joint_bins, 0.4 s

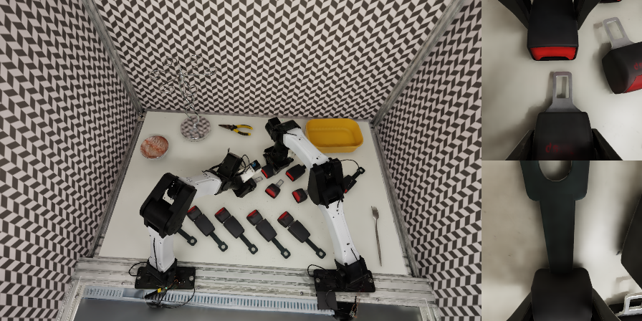R joints 24 146 132 -77 -9 81, 432 -81 20, -9 14 -99, -84 -54 0, 49. L joints -33 110 61 -5 17 20, 357 22 20, 31 -53 -79, -85 -53 2, 50. Camera -117 49 971, 53 0 -85, 1 -100 0

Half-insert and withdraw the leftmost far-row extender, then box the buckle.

128 128 128 128 128 128 92 127 131 130 130 127 127 92
